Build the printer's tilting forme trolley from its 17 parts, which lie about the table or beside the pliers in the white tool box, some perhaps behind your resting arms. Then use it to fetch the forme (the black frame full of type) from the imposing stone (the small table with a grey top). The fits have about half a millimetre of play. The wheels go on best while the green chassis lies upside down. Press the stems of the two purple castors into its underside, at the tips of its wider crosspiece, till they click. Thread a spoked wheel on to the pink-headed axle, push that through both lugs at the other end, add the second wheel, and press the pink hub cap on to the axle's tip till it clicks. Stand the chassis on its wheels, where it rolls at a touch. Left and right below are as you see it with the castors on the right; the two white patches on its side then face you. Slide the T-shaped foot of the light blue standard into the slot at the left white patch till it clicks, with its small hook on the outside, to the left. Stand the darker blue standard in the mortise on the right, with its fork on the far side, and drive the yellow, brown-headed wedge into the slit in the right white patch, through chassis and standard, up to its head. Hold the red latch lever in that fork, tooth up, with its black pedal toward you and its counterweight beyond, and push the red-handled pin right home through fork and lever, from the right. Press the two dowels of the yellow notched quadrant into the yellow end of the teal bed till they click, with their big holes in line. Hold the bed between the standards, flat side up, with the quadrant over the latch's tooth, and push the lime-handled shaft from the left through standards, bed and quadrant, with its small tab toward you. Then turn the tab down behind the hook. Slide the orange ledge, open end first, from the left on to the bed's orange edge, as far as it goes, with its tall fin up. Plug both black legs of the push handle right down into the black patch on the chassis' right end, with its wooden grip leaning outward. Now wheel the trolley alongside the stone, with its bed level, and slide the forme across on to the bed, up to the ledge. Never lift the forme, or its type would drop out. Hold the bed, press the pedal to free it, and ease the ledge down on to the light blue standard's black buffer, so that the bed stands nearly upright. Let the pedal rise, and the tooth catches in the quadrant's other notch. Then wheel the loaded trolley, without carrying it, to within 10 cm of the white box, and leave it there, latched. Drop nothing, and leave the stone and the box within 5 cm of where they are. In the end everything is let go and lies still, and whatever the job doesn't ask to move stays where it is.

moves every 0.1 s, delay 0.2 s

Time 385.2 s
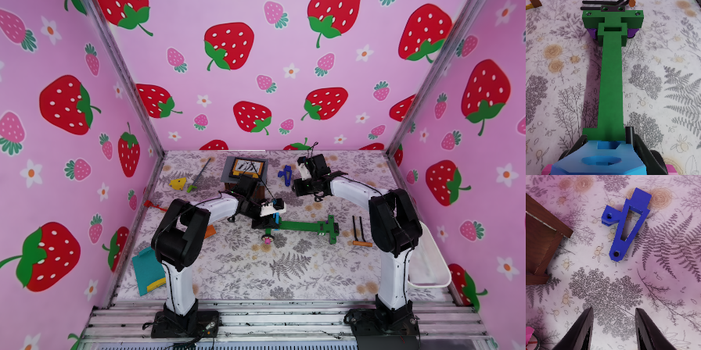C551 R532705401465578551593521531041 L511707360576565500495506400040

R496497528508521508500
R497495522507516506500
R497493521508513506500
R496493520508512506500
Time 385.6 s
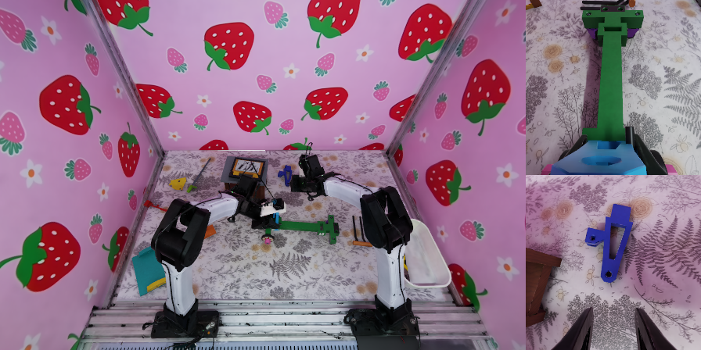C551 R530708407471576559596527512041 L511707360576565500495506400040

R496494520508512506500
R495496519508512505500
R495496518508511505500
R495494517508510504500
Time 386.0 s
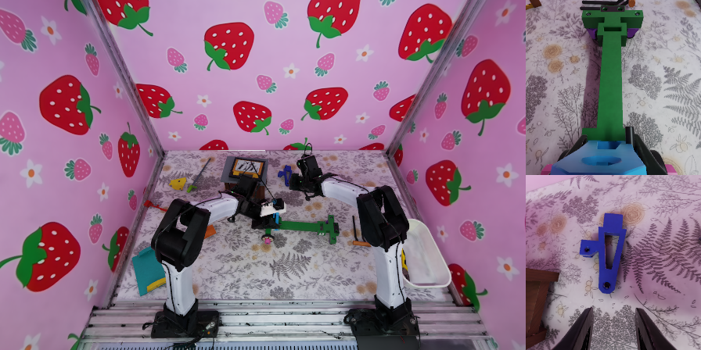C551 R530709410475573563595532501041 L511707360576565500495506400040

R496492515508508503500
R498490514507506502500
R498489512507504502500
R498490511507503501500
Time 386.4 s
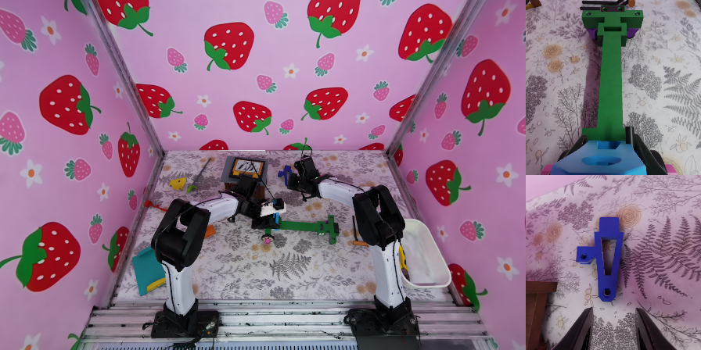C551 R529710412477572565594534496041 L511707360576565500495506400040

R499492510506503501500
R499492509506503501500
R499493508505502501500
R498496505503501500500
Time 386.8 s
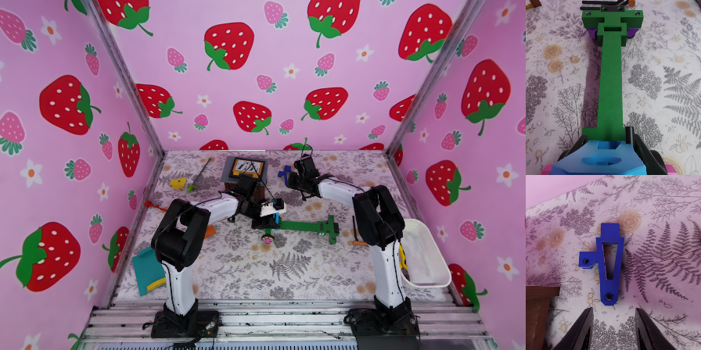C551 R529709413477570567594535496041 L511707360576565500495506400040

R499498503
hold
hold
hold
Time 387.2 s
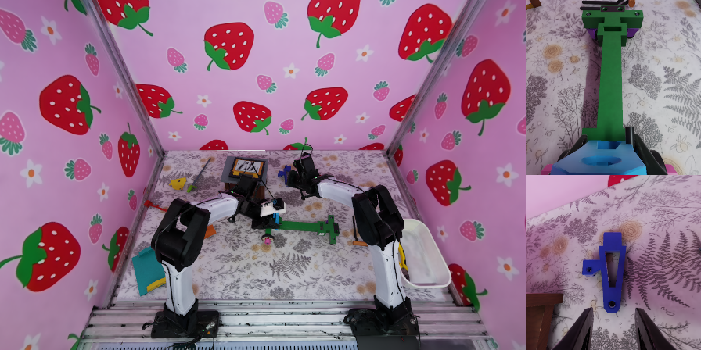C551 R529708415478568570594535495041 L511707360576565500495506400040

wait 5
R499504500500500500494
R498506501500500500494
R497509502
R496509503
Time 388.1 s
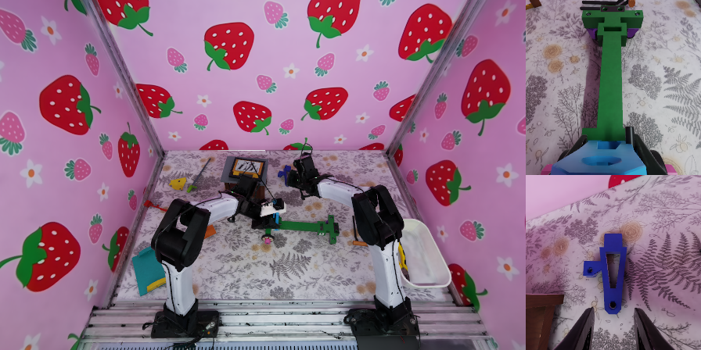C551 R528708415478568570594535495038 L511707360576565500495506400040

R496505503
R495503504
R495502505502501500500
R495504506
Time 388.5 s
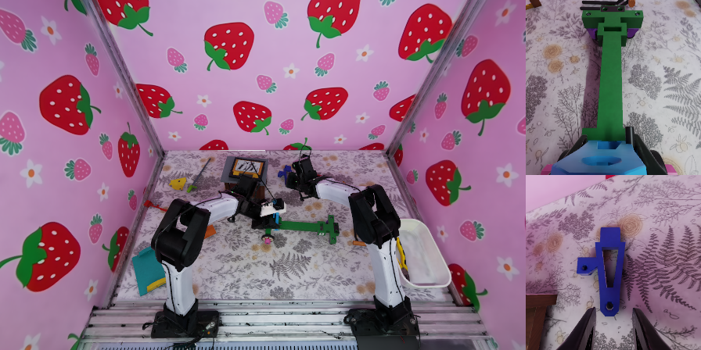C551 R528711415478569569594534495036 L511707360576564500495506400040

R496506505
R497505503
R498505504
R497504505
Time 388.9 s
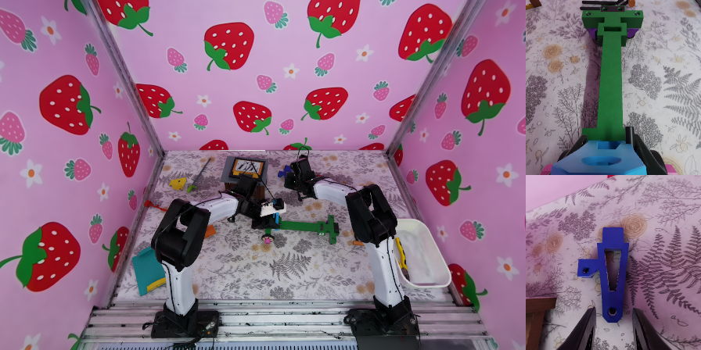C551 R527713416479569569594534495036 L511707360576564500495506400040

R496504506
R496506505
R497504504
R497504504
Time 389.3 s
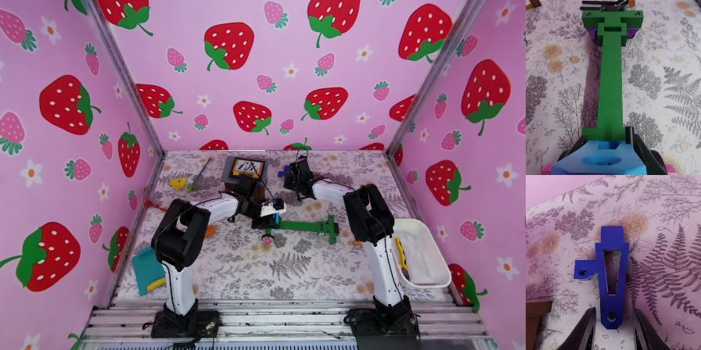C551 R526715417479569570594534495036 L511707360576564500495506400040

R497504505
R496505506
R496507505
R497505503
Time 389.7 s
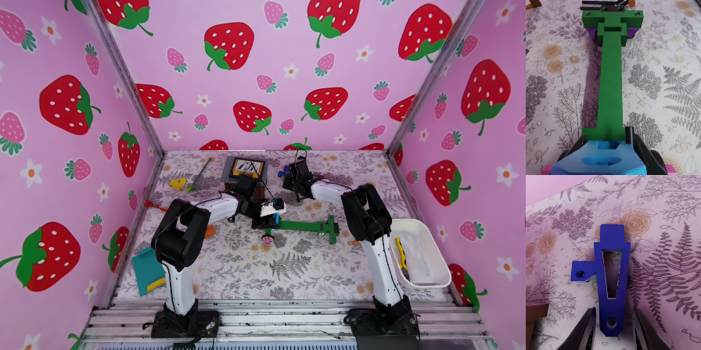C551 R525717418479569570594534495036 L511707360576564500495506400040

R498502502
R498499502
R498500502
hold
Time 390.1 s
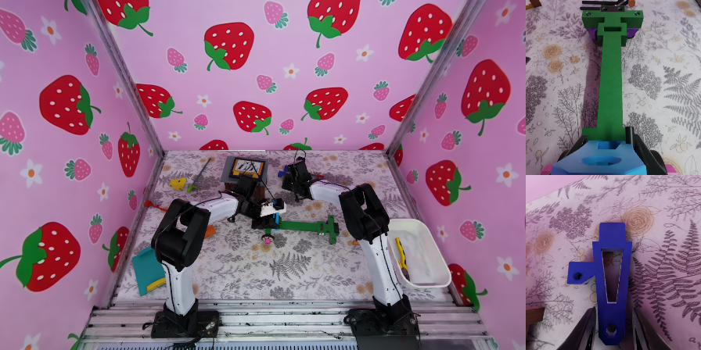C551 R525719419479569570594534495036 L511707360576564500495506400040

hold
R499500500501501500464
R500500500501501500464
R500501500501500500476
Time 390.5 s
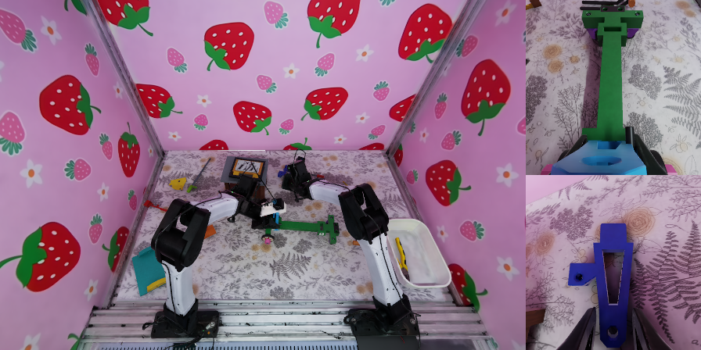C551 R524719419479568570594534495030 L511707360576564500495506400040

R500502501501500500476
R500502500500500500476
R501503499
R501502499
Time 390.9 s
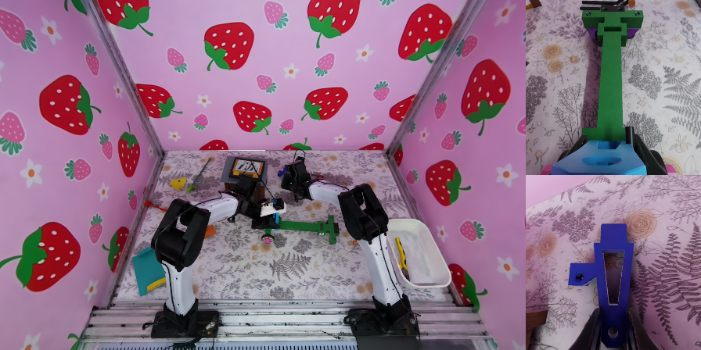C551 R524718420479567571594535495024 L511707360576564500495506400040

R501502499
R501502499
R501502499
R501501499
R501502499
R501502499
hold
hold
R501502499
hold
R501502499
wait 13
R502489499
R504476499499500501490
R510471493494502505490
R514466487489504510490
R517462483487506514490
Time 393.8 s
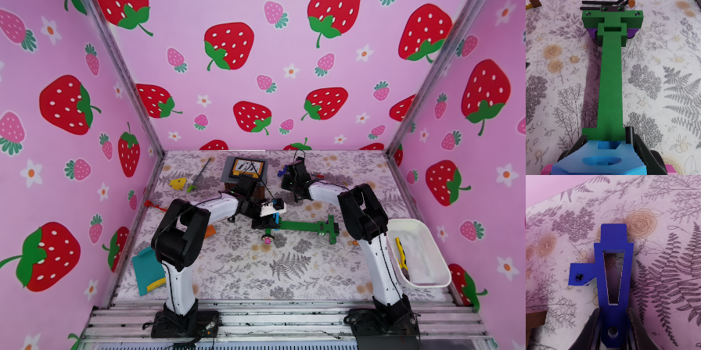C551 R524719419479568570594535495024 L511707360576564500495506400040

R518461482486508517490
R516460480486509519490
R513460477486509519490
R511460474485509520490
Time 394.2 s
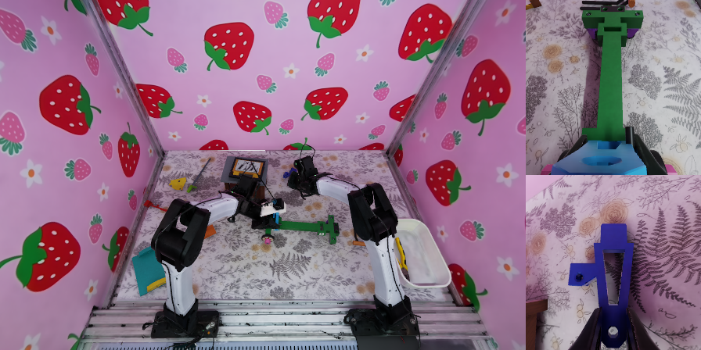C551 R531715415477576561589541482024 L511707360576564500495506400040

R511460473485509520490
R510460472485510520490
R511461470485511520490
R509461469485511519490
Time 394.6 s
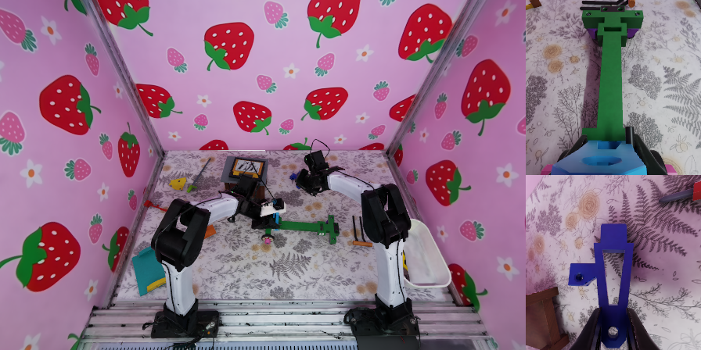C551 R537708407470582549578550463024 L511707360576564500495506400040

R509460468484511519490
R508460468484511519490
R508460466484511519490
R507460464484512519490
